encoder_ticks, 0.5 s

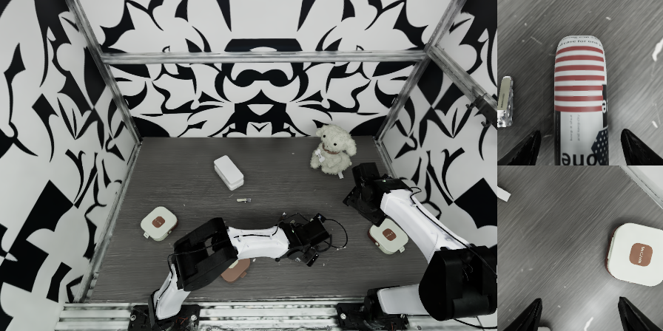R joints 5 80 59 -54 19 49, 297 -331 123, 29 -30 -91, -71 -70 0, 74. L joints -67 118 80 -22 -11 -20, 211 -131 34, 34 -35 -87, -71 -70 0, 75. Camera -122 67 885, 63 -1 -78, -1 -100 1
2107,2964,2723,1438,2266,2605,74,1287,3395,2955,1792,1924,1817,75

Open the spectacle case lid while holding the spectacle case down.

2107,2964,2723,1438,2266,2605,75,1287,3395,2955,1792,1924,1817,8
